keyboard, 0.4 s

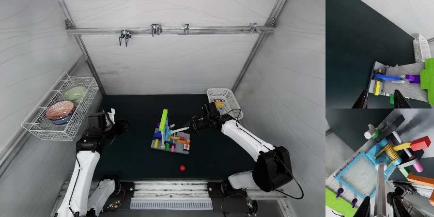R 122 672 408, -77 62 15, 35 60 -72, 28. L -204 606 398, 40 57 72, 79 -61 4, 36. Camera 862, -1 76 65, 100 1 0

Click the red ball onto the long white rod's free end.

R> d31 r25 s7
